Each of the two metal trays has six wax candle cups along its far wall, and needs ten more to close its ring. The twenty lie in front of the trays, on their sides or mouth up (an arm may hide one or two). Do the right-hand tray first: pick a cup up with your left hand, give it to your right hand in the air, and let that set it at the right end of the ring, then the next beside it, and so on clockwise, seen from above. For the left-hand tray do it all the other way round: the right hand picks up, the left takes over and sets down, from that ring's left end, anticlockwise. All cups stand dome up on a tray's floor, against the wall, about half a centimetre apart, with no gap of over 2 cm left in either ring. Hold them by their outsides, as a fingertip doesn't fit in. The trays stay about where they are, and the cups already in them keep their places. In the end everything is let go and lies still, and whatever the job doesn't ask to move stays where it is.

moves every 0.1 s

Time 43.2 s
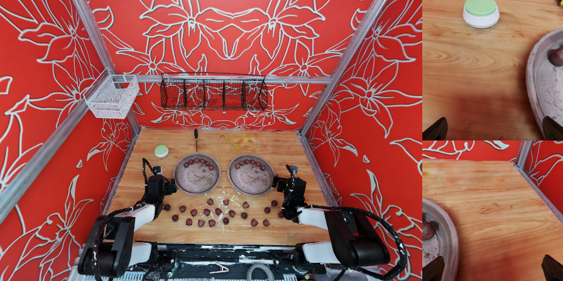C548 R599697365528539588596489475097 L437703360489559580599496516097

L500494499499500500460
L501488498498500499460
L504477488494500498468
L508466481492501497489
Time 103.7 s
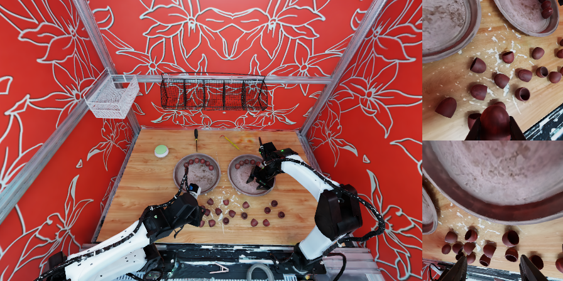C548 R548689347460592497584535459051 L491685318551574545586463463028

R461477471496493517500 L540472510509522487500
R460477471496493518500 L540473510509522486500
R463478474496493517500 L537475509509521486500
R462478473496492519500 L537476508510524485500
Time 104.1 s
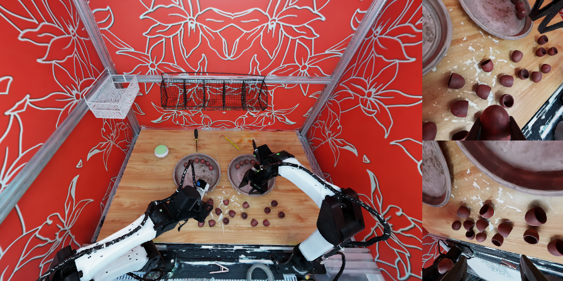C548 R537685339448585489582545464051 L499683320563568537576458449028

R463477476497491521500 L536476508511525485500
R470480481498493518500 L531477507510521486500
R472481484498492519500 L530479505511523485500
R474482486499492520500 L528481504511523485500
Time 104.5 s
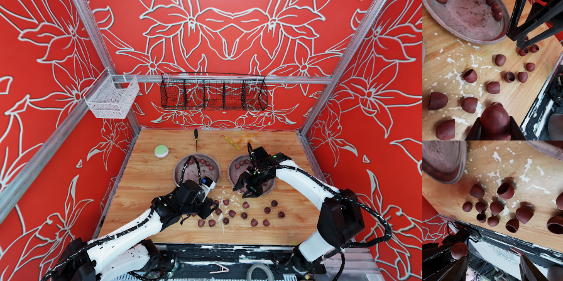C548 R529682334437576481577555467051 L505682322574562528562454436028

R477484487499492519500 L524483504510521486500
R478487488499490520500 L522489502510522486500
R479488489499490521500 L520491501511523485500
R481491491499490519500 L517493500510521486500
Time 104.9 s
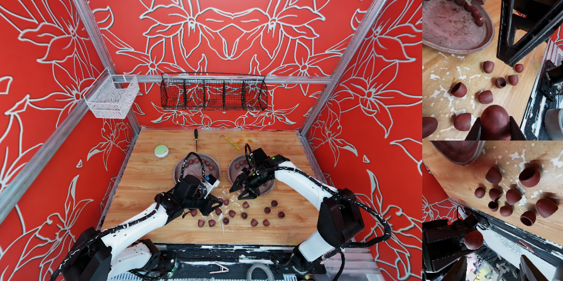C548 R524679331428565475569566471051 L510682325582554518547452426028

R485495492499491516500 L514496497509519488500
R487496494499493514500 L511498495508516490500
R489496494500493513500 L509500496508515491500
R490496495500494512500 L508503496507513492500
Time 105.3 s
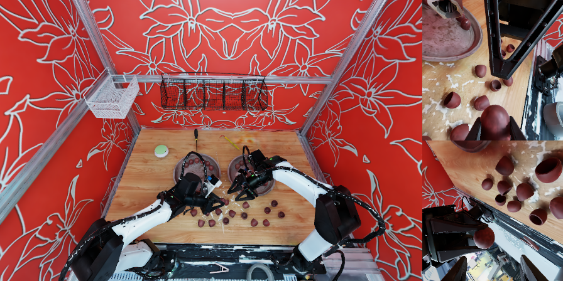C548 R522679329424557470564572474051 L512683325587548510536453419028

R490497495499494511500 L507503496506512492500
R492497496499496509500 L506501496505510493500
R493497497500497507500 L504498496505508494500
R495497497500498506500 L503496496505506494500
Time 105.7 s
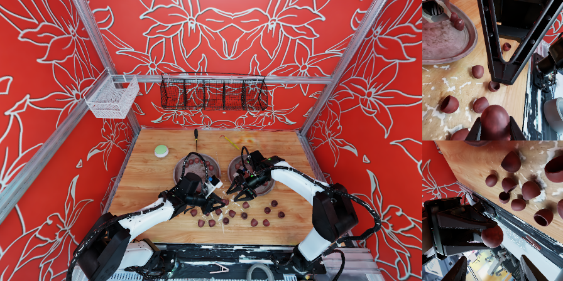C548 R521679329422553467562574475051 L513684325588546506530453417028

R495497498500498505500 L503496496504505495500
R496498497500498504500 L502497497503505495500
R496497498500498504500 L502497497503505496500
R496498498500499503500 L502498497502504497500
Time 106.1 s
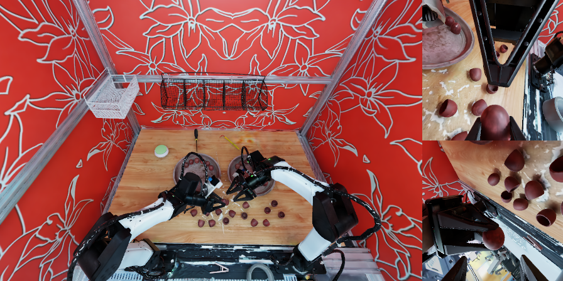C548 R520678329421552467560576475051 L513683324590543505526455415028

R497499498 L501500497501503498500
R498500499
hold
hold
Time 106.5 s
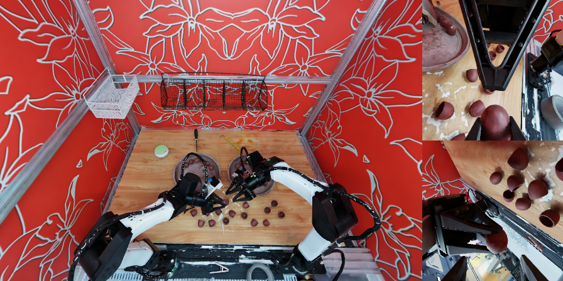C548 R520678328420550466559577476051 L514683324591542503523455414028

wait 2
R496504496498498499500
R492507493497496498500
R490509492497496498500
R490507494498496499500
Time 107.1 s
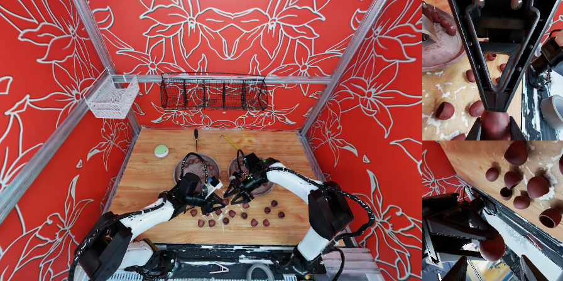C548 R518681326422550462561576476051 L514683324591542503523455414028

R492503497499497499500
R492502499499497499500
R492501500
R492500500500497500490
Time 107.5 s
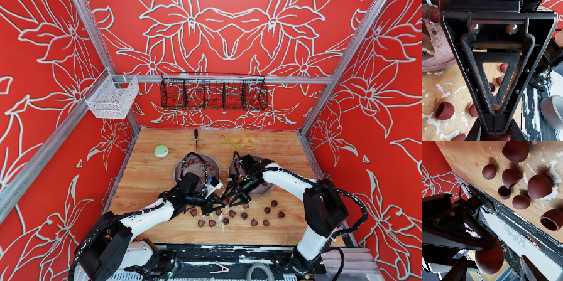C548 R515683324425550458563574477049 L514683324591542503523455414028

R493500499500497500490
R493500500500498500494
R496499500
R497497501
